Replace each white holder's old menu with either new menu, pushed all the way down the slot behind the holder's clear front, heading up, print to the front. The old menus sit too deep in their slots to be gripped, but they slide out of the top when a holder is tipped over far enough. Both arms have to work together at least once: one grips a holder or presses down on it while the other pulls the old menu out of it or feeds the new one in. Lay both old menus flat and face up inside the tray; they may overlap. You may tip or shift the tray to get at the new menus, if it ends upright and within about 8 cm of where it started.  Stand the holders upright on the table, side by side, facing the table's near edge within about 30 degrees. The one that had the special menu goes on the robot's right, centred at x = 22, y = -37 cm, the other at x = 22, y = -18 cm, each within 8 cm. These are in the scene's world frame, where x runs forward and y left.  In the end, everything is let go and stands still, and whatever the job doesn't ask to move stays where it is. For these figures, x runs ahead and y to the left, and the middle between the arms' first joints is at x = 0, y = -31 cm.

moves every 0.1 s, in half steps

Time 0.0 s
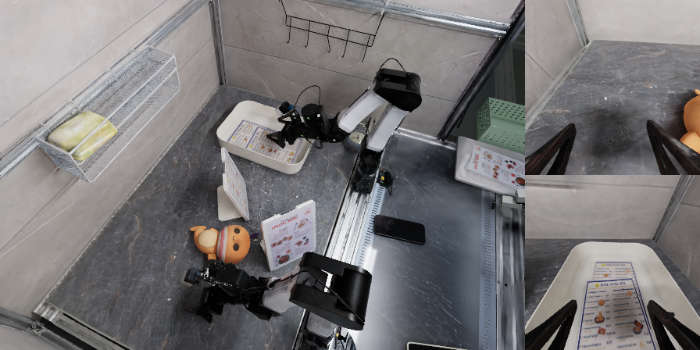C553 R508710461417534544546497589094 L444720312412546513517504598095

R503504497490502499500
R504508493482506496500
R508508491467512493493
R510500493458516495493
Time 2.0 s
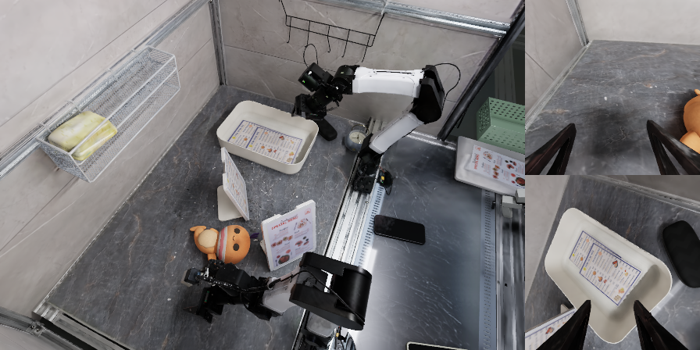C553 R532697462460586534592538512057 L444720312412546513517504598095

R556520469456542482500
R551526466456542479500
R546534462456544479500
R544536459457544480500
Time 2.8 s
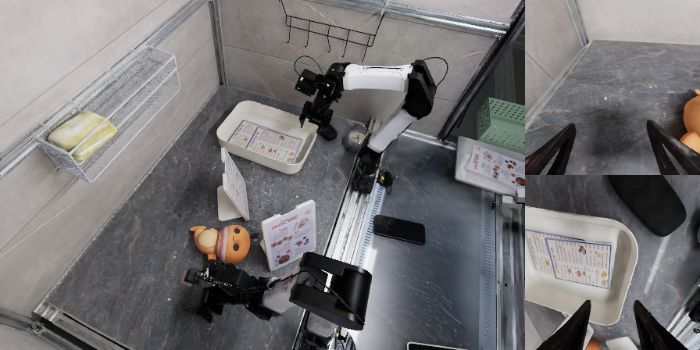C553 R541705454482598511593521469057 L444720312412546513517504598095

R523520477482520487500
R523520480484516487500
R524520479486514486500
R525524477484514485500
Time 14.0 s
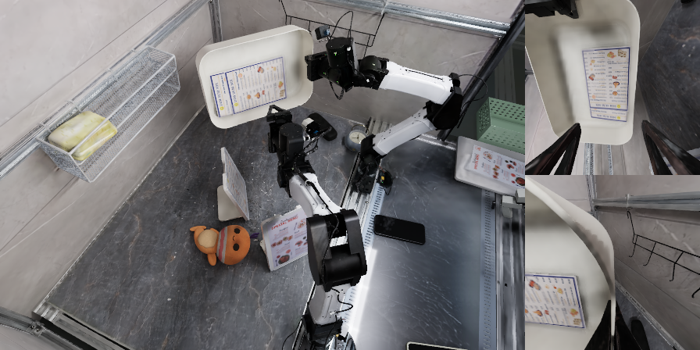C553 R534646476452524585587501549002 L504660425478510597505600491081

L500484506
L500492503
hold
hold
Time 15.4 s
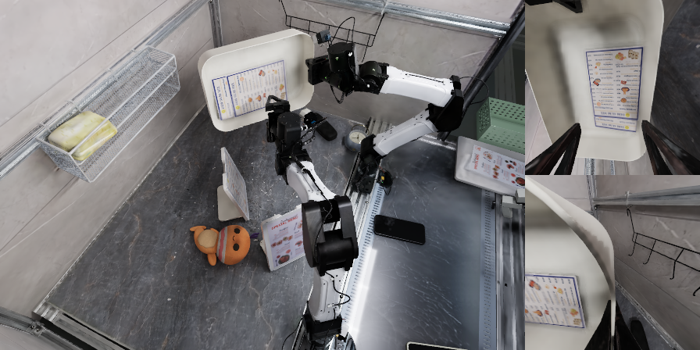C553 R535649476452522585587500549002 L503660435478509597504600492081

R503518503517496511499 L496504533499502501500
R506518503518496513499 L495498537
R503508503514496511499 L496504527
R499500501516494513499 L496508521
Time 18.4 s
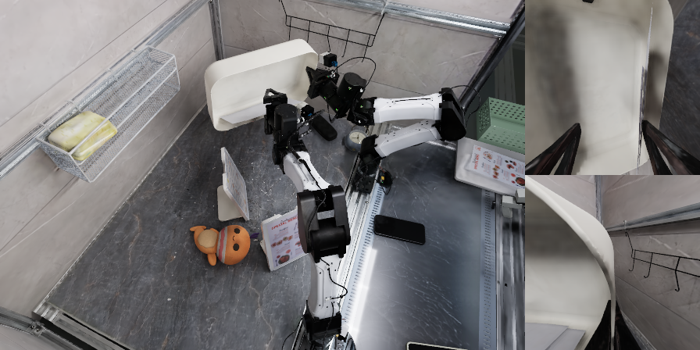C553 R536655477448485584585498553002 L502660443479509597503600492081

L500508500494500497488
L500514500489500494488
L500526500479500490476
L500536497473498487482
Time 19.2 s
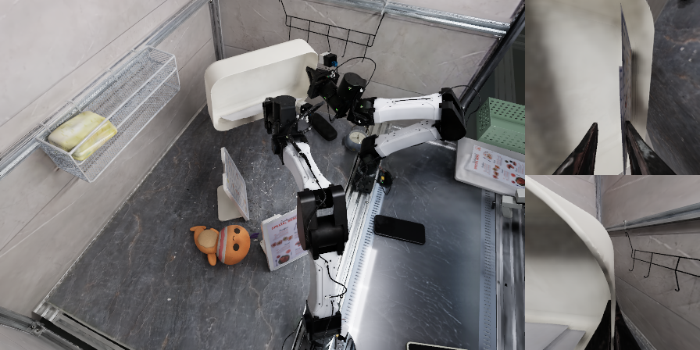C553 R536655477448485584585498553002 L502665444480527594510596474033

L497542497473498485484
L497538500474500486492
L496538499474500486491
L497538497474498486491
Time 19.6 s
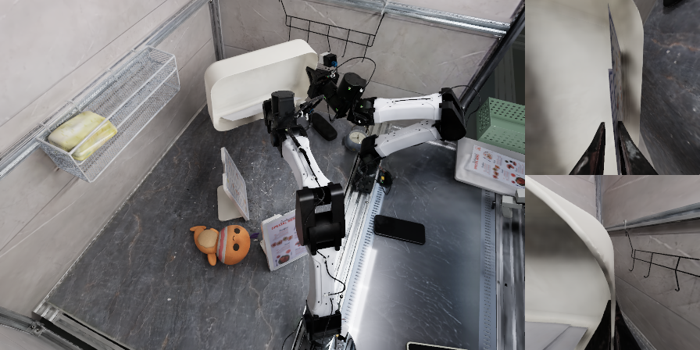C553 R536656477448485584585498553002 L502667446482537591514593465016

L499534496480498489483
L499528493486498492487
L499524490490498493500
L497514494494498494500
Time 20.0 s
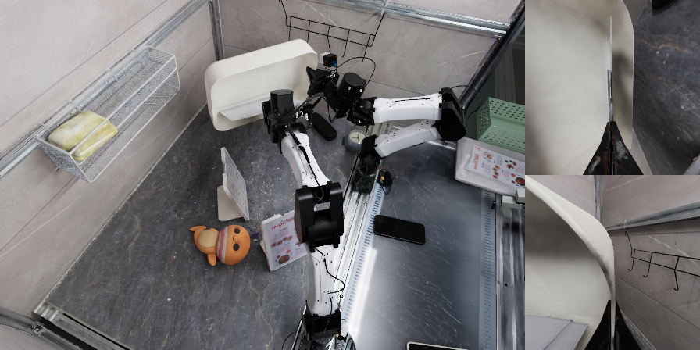C553 R536656477448485584585498552002 L502671445483544588516590459002

L497508497
L497506497
L497504497
L496504499
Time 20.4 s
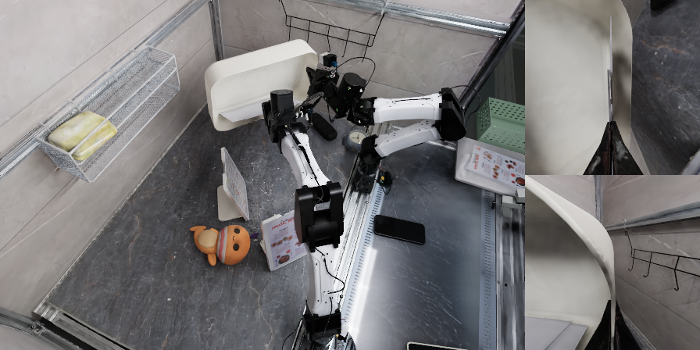C553 R536656477448485584585498552002 L503671445483545588518589458002

L496504499
L496502499
L496502499
L496502499
L497502500
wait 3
L504490484
L511480469
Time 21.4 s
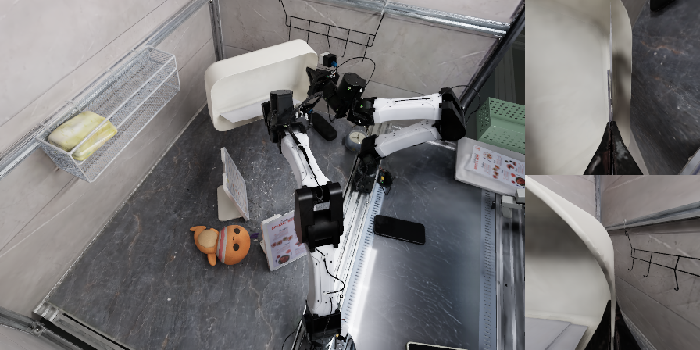C553 R536656477448486584585498552002 L503671445483545588519589458002

L521466445
L531448423
R501494499 L529440433
R501494499 L532426433507500504499
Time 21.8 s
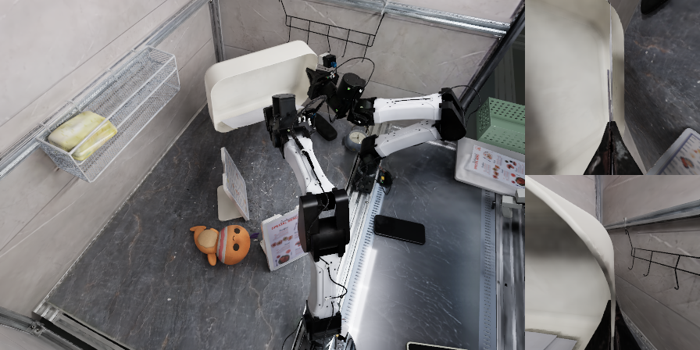C553 R536657477448486584585497552002 L504669437483547586519588456002

R501492499 L536426429508500503499
R500494500 L536446438
R500494500 L537430440508500497499
R501494501 L532416445513498496499
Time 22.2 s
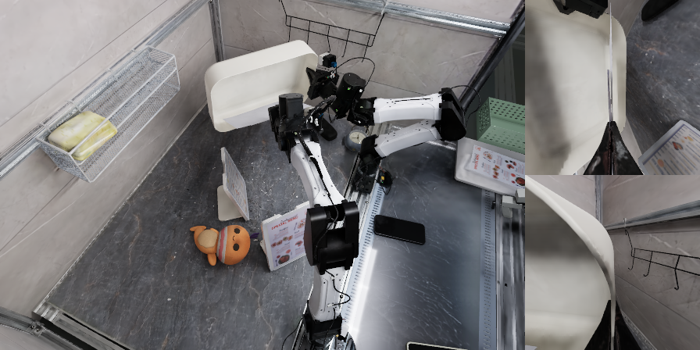C553 R536656477448486584585498552002 L507661429483545587520589458002

R500494500 L528432452511498494499
R499490499494502497499 L524418459517494489500
R497486500487502493499 L521410467523492483499
R497482500483502492499 L517410474524492482500
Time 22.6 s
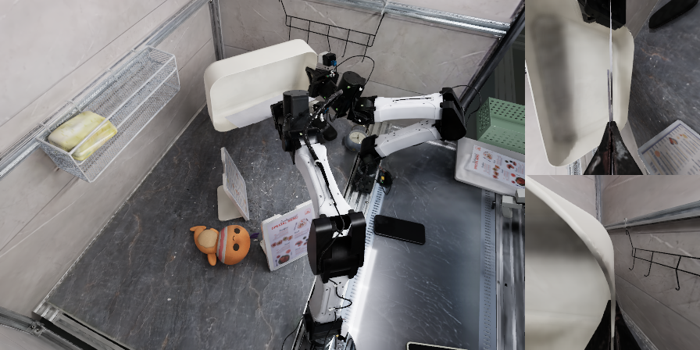C553 R535655477448488584585499553002 L509654425483542589526589463002

R497476500474504486499 L515390473531490477499
R496480499466506478499 L514366472539488474499
R497490500467506476499 L515372470537490477500
R497502500462506470499 L513364470541488476499
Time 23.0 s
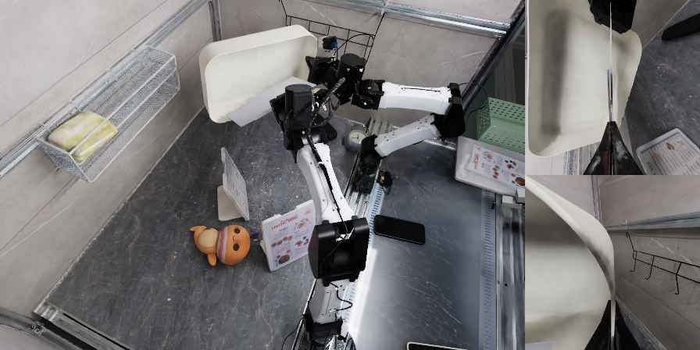C553 R534645477448498585585504552002 L509644424482534592538589475002

R500516500456508462499 L510362470544486473500
R500526500464506462499 L510386473538490479499
R499552501466508466499 L508380472539488477499
R499582507465512468499 L507374467544486473499
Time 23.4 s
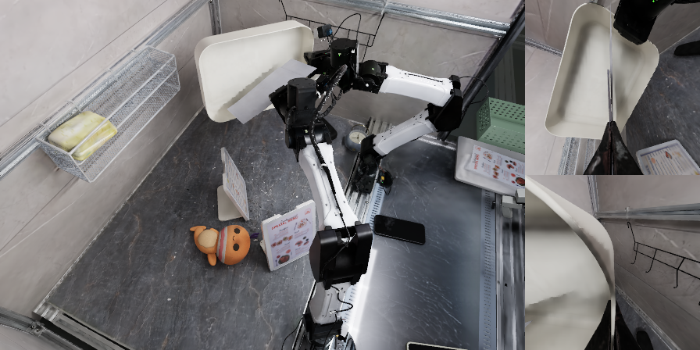C553 R532644477450517585587505550002 L508634423480525595550586488002

R494606509457516466499 L504366467548484469499
R497612508456518468499 L501362465551484469500
R508586503466516478499 L504380465544488476499
R516580499463516480499 L501382465545486474499
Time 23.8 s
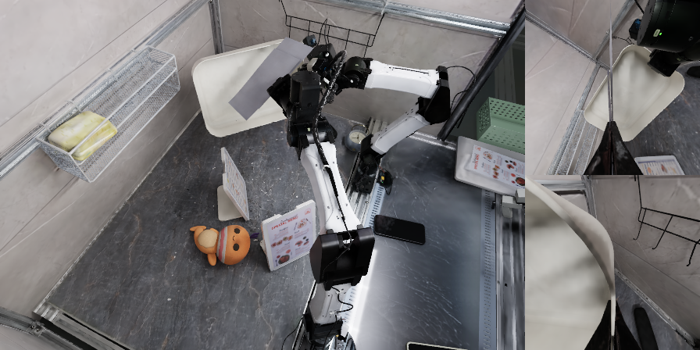C553 R529658478458538583590501545002 L507624422475516596561579503002

R517580494460516483499 L501380462547484470500
R516588493452518483499 L497374460551484466500
R518598490449518480499 L494372458554482466499
R524604484446518478499 L491380458555482464500
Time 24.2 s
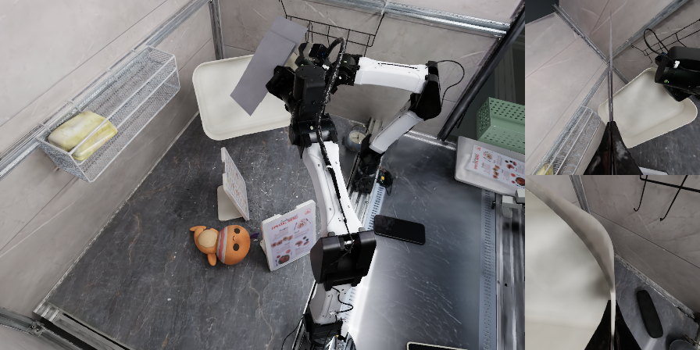C553 R529669478466555576593506537002 L505615420469505595571567520002

R528604480445516476499 L490386456554482463499
R530602476443516478499 L491388455554482463499
R531598474443514478499 L490390453555482464500
R534598472442514479499 L490398453555484464500
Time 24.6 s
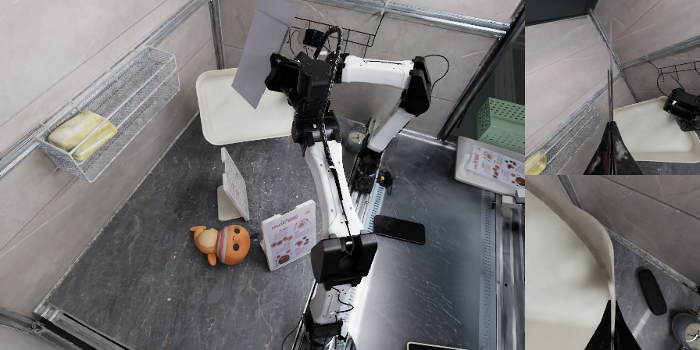C553 R530683477476574562596508526002 L502604417460492591578548539002

R534598469442512479499 L487410456554484463500
R537598466441510480499 L486414455554484463500
R537600463439508482499 L487416453555484464500
R539604457438508480499 L487424456555484464500
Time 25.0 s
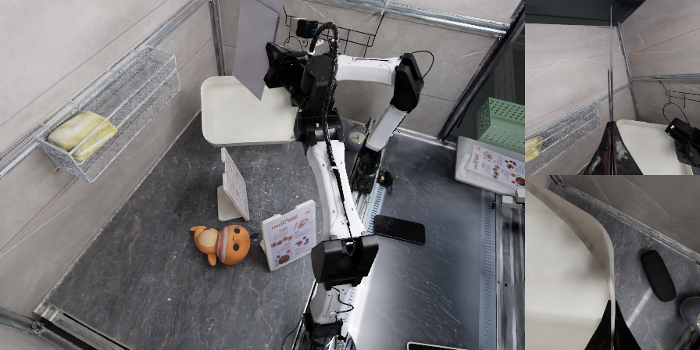C553 R531697476483589542598513513002 L498594412449480583581521555002

R544610453436506479499 L486432458552486464500
R548618446433504479499 L484436456551486466500
R548616443432502481499 L486442455551486466499
R541584447448498485499 L493454462538490476499
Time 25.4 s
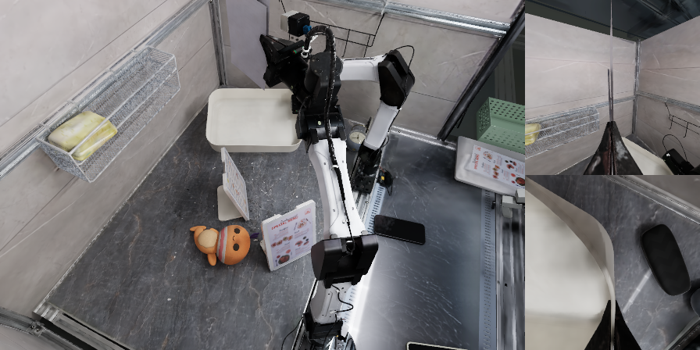C553 R535711475489597520599511502002 L494587408439472574578496563002

R534570449452496489499 L496458462538490476500
R531562449456494490499 L496462462537490477499
R529560450459492490499 L497464463534492480500
R534558452465490487499 L497464463532492481499
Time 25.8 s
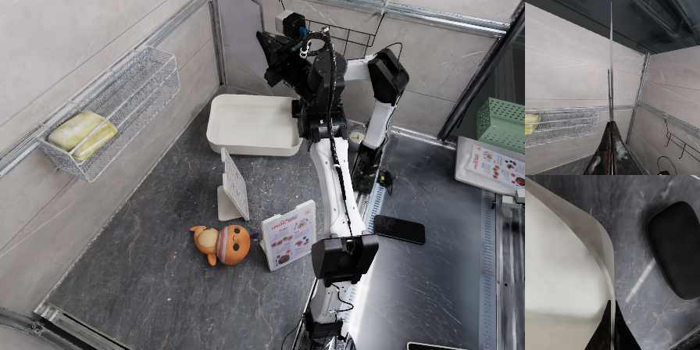C553 R535719474488599509599513497002 L492583404432468566573478565002

R535548450472488486499 L497466463531492483500
R531538452474486486499 L500468463530492484500
R531534455476486487499 L501472467525494486499
R532530456477486486499 L504480476518496490500
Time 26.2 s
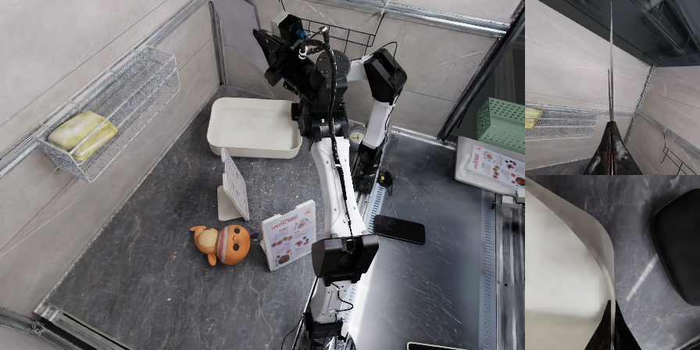C553 R535722474487599508599513496002 L491580400427465559569465564002

R535530453477486486499 L504480476517496491500
R537530455476486485499 L506484477516498493500
R537532455476486485499 L507482476516498493500
R538534453476486485499 L507480476517498491500
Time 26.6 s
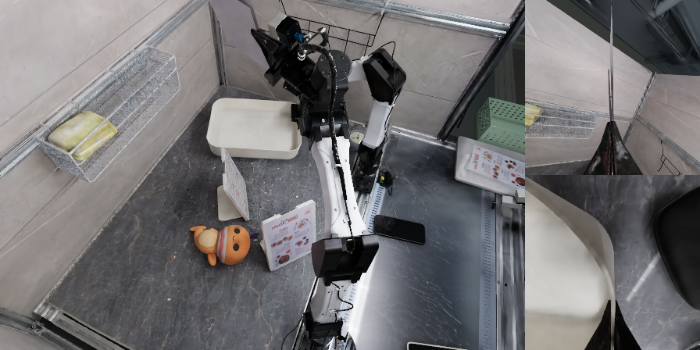C553 R534723474487599508599514496002 L490579398425464556566459563002

R538530453477486483499 L508482477513498493499
R538526453477486483499 L510484482510498496500
R539526455477486483499 L510490487
R539526455477486483499 L510494493
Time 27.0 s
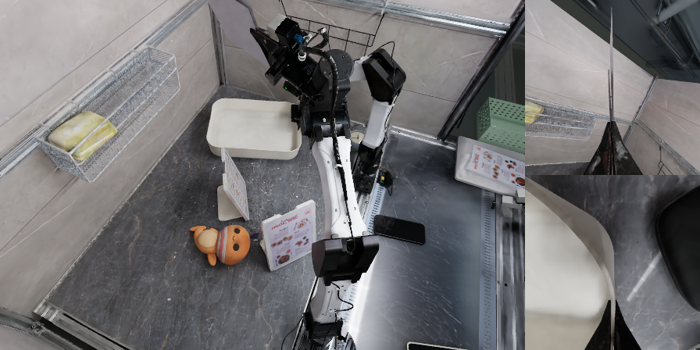C553 R534724474486599507599514496002 L489578396423464553564454562002

R539524455477486483499 L511494494
R538522456479486482499 L511494494
R539518460482488482499 L510496496
R538514467486492483499 L506496494
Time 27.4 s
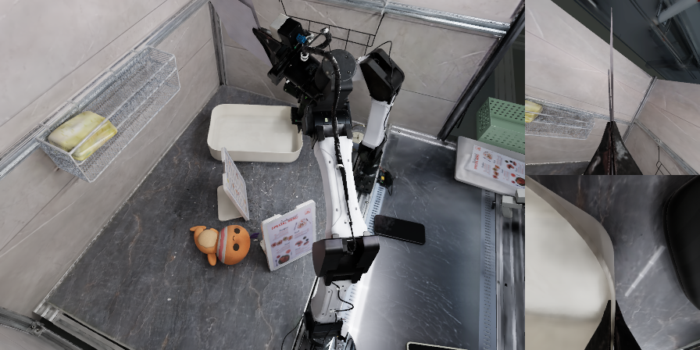C553 R534725471486599502599514499002 L491578396423464553564453561002

R537510474490494484499 L503496494
R530506481494496486499 L500496494
R525504486494498489499 L501496496
R524504484494500489499 L501496496
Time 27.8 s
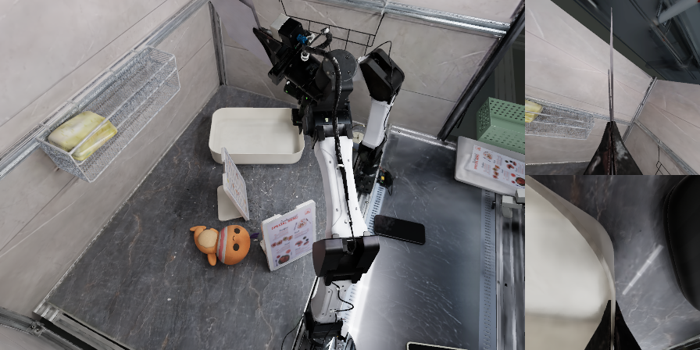C553 R536726470487599500599513501002 L491577396423463553564453561002

R523504486494500489499 L501498496
R523504486494502489499 L501496496
R524504487494502489499 L499498496
R523504486494502489499 L500498497
R523504486494502489499 L500498497
R523504486494502489499 L500498497
R524504487494502489499 L500498497
R524504487494502489499 L500498497
R523504486494502489499 L500498497
R523504486494502489499 L500498497
R523504486494502489499 L500498497
R524504487494502489499 L500498497
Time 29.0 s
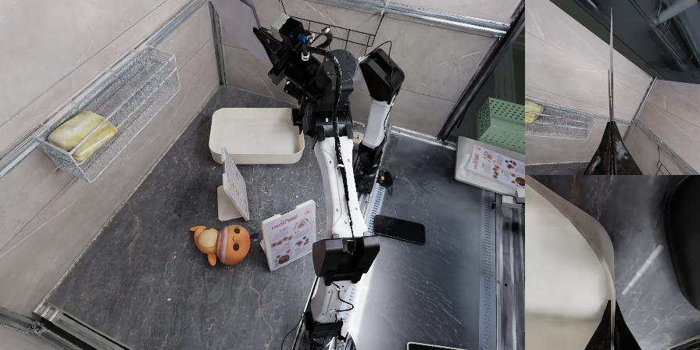C553 R536726470488599500599512501002 L491577396423463553564454561002

R523504486494502489499
R523504486494502489499
R523504486494502489499
R524504487494502489499
R520504489494502489523
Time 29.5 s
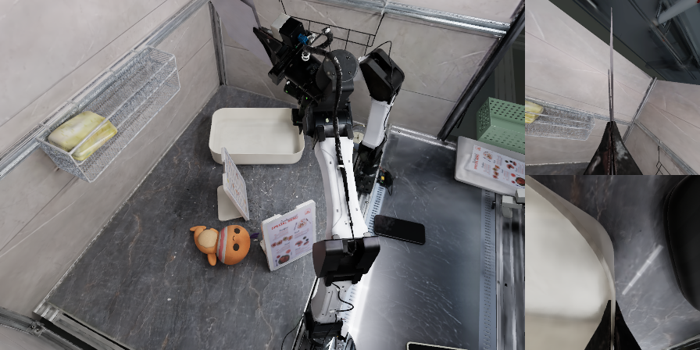C553 R536726470488599499599512502005 L491577395423463552564453561002

R517504494494502489523
R511504497496502490536
R500500508497504494521
R497470511501504499512
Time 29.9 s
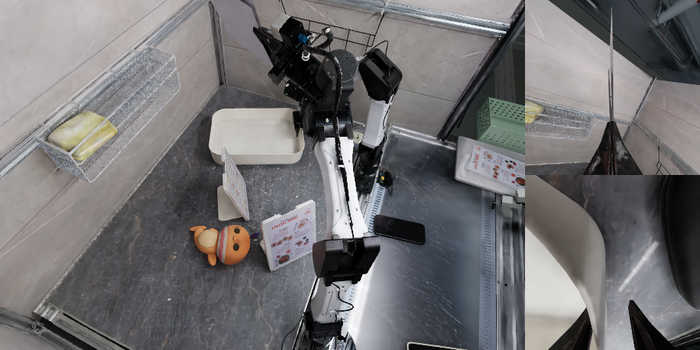C553 R538728468493600495600507503044 L491577395423463552564453561002

R494444514
R497406514
R501378513504504501500
R498380479513492507505
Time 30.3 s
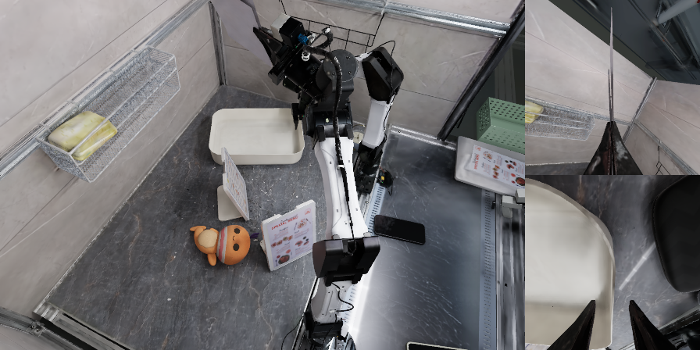C553 R536717470491600496600509503046 L491577395423463552564453561002

R496396442518478510505
R500426415523468511500
R498444414526464511500
R505468452520480506500
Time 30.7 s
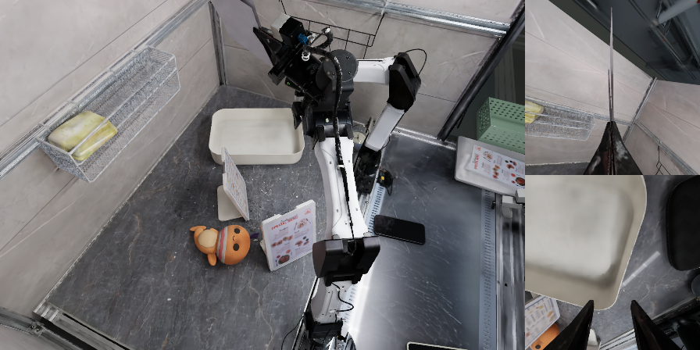C553 R534705456483599502596516524050 L491577395423463552564453561002

R500474460524480507500
R496478459528478511500
R493478445533470518500
R486472446534468525500
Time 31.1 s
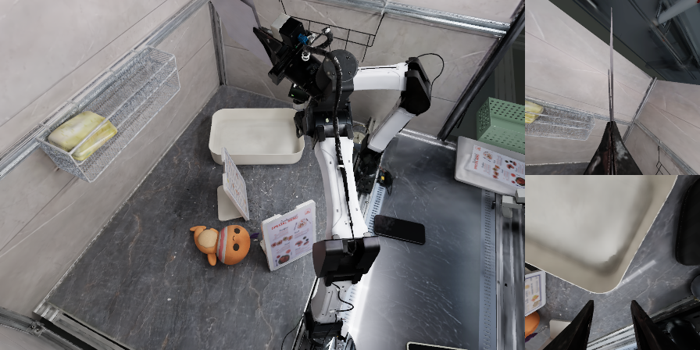C553 R536704445479597507589516543050 L491577395423463552564453561002

R480476455534470528505
R476480456533470530505
R473486456531470531500
R469484455530470535500
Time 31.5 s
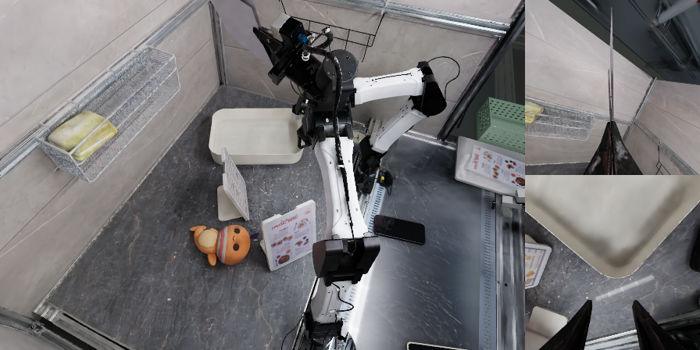C553 R536705434467594512575518564054 L491577395423463552564453561002

R467484453528470539500
R466482452528472542500
R466482449526472545505
R464480448521474547505
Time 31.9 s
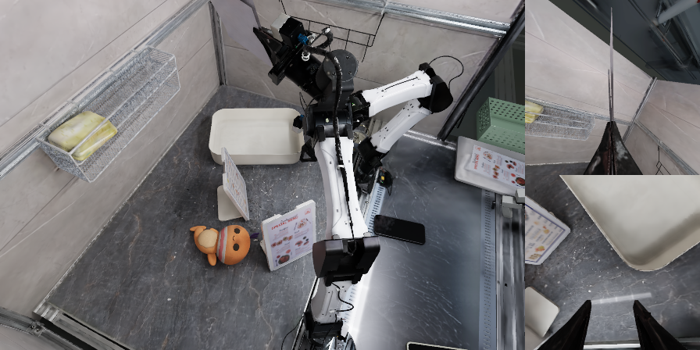C553 R535707423453587512555518582058 L491577395423463553564453561002

R466478444519474549500
R464474439516474552500
R469472435512474554500
R471468432507474555500
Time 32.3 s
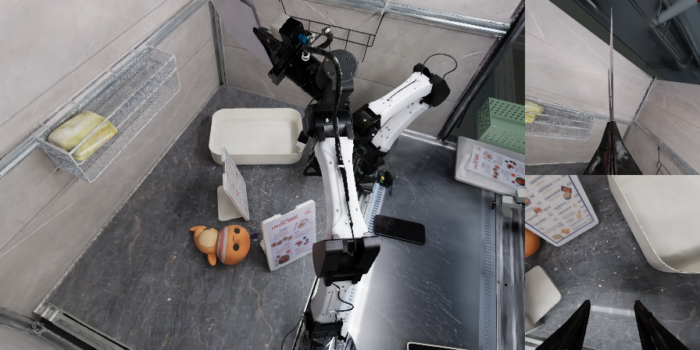C553 R536710411437578506531518593059 L491577395423463553564454561002

R476464428503476557505
R480460424500476557505
R487454422495476557500
R491450421489478557500
